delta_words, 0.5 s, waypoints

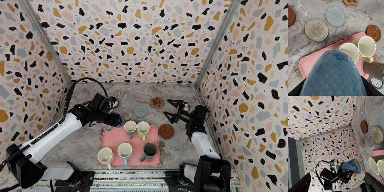R 152 633 457, -81 5 58, -11 97 -24, 91. L -155 680 399, 39 85 36, 89 -24 -40, 80. Camera 886, 2 76 65, 100 -2 0

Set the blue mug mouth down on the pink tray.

R open 1 L left 26 down 23 near 14 tipnear 7 cw 5 tipleft 15 close 41
